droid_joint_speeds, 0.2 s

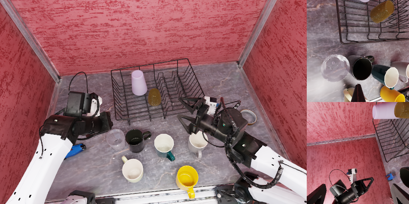R joints 35 52 32 14 -10 96, 266 -82 285, 70 70 -11, -16 0 -99, 94. L joints -14 66 65 -57 16 -25, 264 189 222, 41 -39 -82, 1 -90 43, 0. Camera -82 43 854, 56 -4 -83, -9 -100 -2

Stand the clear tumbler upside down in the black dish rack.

[0.00, 0.00, 0.00, 0.00, 0.00, 0.00, 0.00, -0.07, 0.32, 0.28, -0.50, -0.52, 0.27, 1.00]
